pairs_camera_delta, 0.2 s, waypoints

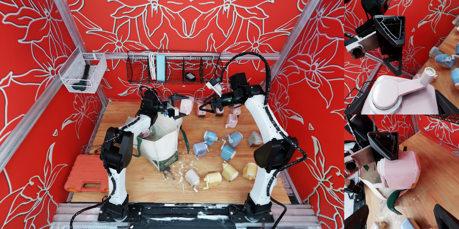R 157 -47 780, -86 19 47, 38 -38 84, 91. L 71 -42 799, 100 -1 -2, 1 94 34, 83. Camera 880, 0 -65 -76

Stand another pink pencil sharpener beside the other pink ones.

R: grip=+1 | L: position x=+0 y=-1 z=-2 rotation rx=+0.1 ry=+0.0 rz=-0.1 grip=-41
